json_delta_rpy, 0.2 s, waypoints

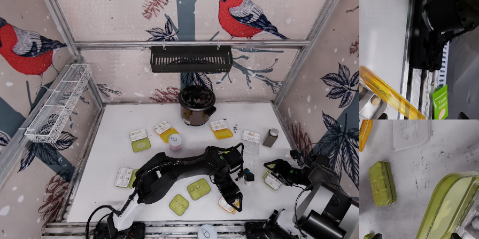R 237 -351 81, 56 46 -69, -29 -67 -69, 59. L 86 -161 90, -60 -44 -67, -71 -11 70, 59. Camera -133 59 872, 65 0 -76, 0 -100 -1

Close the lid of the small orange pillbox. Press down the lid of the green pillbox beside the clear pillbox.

{"right": {"position": {"x": 6.9, "y": -15.3, "z": -11.1}, "rotation": {"roll": -6.7, "pitch": 12.3, "yaw": -6.8}, "grip": 0.66}, "left": {"position": {"x": 6.5, "y": -0.4, "z": -18.9}, "rotation": {"roll": 12.2, "pitch": -9.6, "yaw": 3.4}, "grip": 0.66}}
